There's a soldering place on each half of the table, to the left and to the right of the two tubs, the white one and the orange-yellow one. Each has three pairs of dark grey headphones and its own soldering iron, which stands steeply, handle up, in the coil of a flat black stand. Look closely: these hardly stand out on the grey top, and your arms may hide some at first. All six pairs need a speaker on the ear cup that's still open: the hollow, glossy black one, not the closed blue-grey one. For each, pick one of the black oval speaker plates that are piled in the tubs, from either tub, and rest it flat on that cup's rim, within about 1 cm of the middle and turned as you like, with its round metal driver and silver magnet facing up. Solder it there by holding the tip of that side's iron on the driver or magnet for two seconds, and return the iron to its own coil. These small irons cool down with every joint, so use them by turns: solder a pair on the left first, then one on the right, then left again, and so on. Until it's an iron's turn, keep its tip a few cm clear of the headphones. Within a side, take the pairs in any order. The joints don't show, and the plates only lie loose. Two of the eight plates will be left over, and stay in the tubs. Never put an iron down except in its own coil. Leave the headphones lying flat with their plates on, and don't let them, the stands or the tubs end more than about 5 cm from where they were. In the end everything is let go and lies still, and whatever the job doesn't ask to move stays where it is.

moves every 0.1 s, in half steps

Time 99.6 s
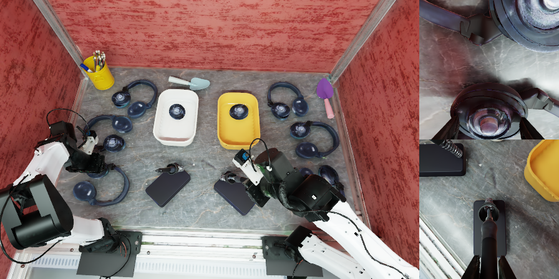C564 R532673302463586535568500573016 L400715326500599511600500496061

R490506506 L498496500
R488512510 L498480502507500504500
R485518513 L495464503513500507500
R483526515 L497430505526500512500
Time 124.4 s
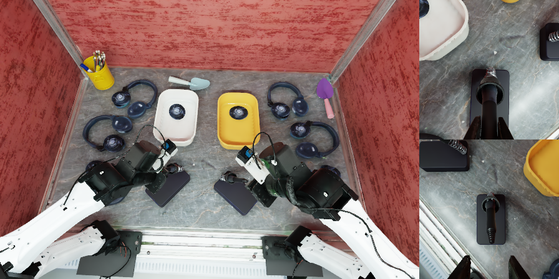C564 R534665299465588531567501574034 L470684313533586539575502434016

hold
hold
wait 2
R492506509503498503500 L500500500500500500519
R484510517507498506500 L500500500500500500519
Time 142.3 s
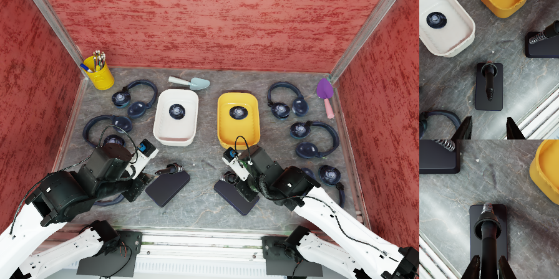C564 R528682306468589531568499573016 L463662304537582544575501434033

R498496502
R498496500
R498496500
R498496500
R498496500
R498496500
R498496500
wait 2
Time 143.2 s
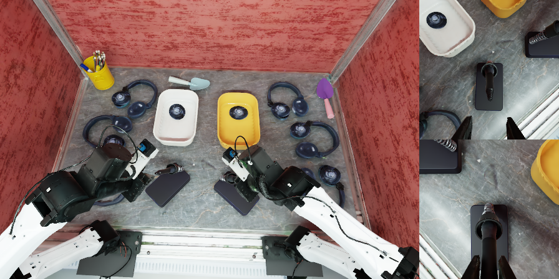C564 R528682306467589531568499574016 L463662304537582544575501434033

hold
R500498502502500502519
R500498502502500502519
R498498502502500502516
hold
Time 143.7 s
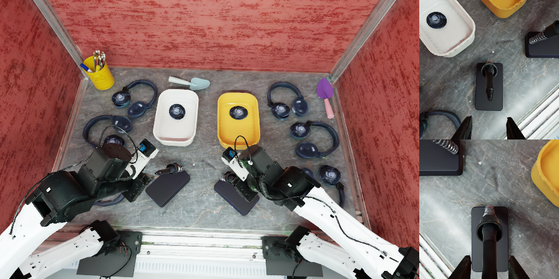C564 R527681306466589531567499574033 L463662304537582544575501434033

hold
hold
R503502497
R505504497498500498500
R510500492497500497500
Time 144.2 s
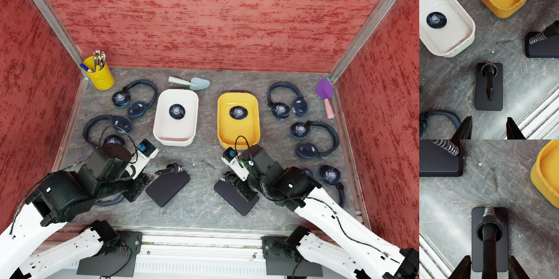C564 R527681306466588532567499574033 L463662304537582544575501434033

R516496485495500495500
R526472473495500495500
R537450463
R541416460500500500500
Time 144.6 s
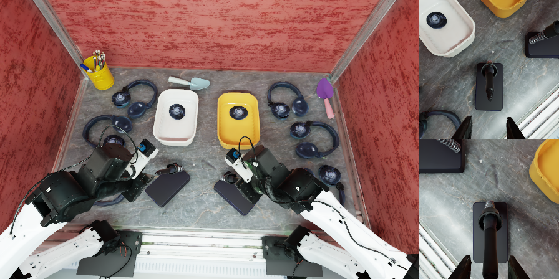C564 R529678304466589531567500574033 L463662304537582544575501434033

R546398457502500502500
R539404463503500505500
R531418472505500505500
R521460480
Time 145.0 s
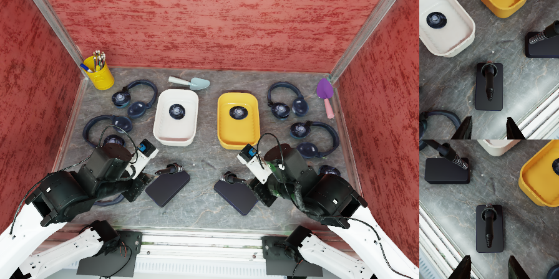C564 R533660300460584538568499574033 L463662304537582544575501434033

R515488487
R510504490493498494500
R506506493495498495500
R503502495
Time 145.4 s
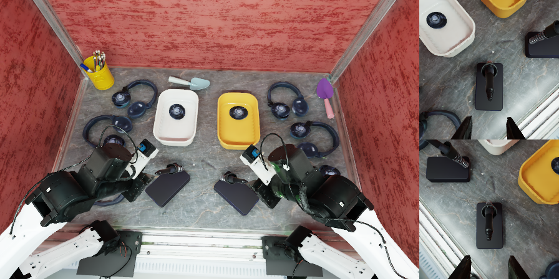C564 R535658299460584537568499574033 L463662304537582544575501434033

R503502497
hold
hold
hold
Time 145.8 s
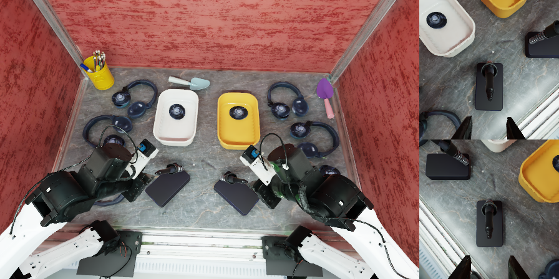C564 R535658298461585536567499574033 L463662304537582544575501434033

hold
hold
hold
hold
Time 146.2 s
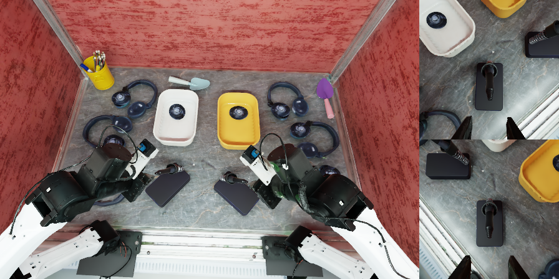C564 R535658298461585536567499574033 L463662304537582544575501434033

hold
hold
hold
hold
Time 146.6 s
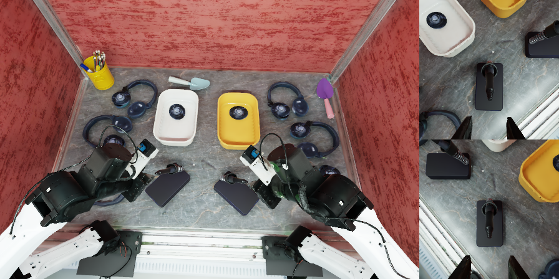C564 R535658298461585536567499574033 L463662304537582544575501434033

hold
hold
hold
hold
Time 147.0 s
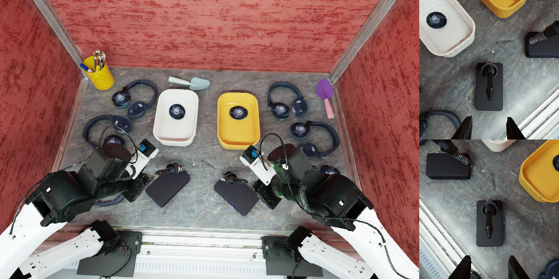C564 R535658298461585536567499574033 L463662304537582544575501434033

done
